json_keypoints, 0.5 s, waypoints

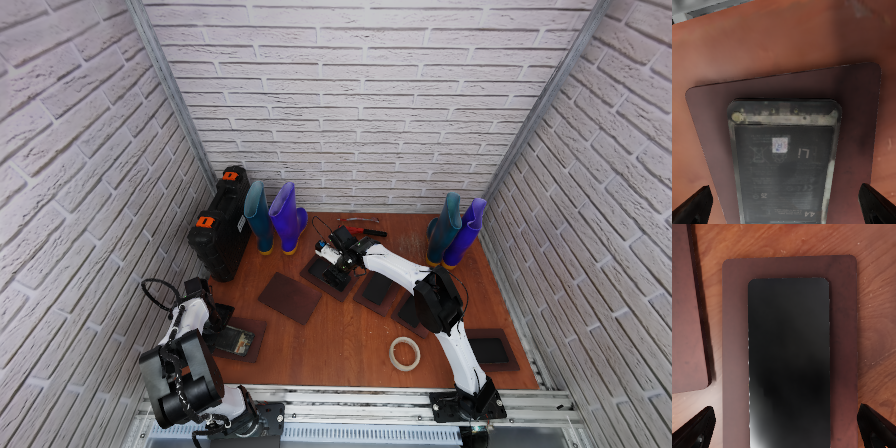R 425 43 69, 25 33 -91, 79 -61 0, 92. L 234 427 46, 4 10 -99, 95 -30 1, 93. Camera -78 74 936, 64 -4 -77, -6 -100 1
{"right": {"points": [394.5, 2.9, 177.7, 380.4, 77.1, 68.8, 469.6, 8.8, 68.7]}, "left": {"points": [228.5, 414.8, 164.8, 287.7, 410.0, 46.2, 179.9, 443.5, 44.8]}}

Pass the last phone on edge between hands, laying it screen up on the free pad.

{"right": {"points": [394.5, 2.9, 177.7, 379.8, 77.4, 68.8, 470.0, 8.4, 68.6]}, "left": {"points": [230.5, 420.4, 150.2, 287.5, 412.0, 30.5, 179.5, 447.9, 30.7]}}
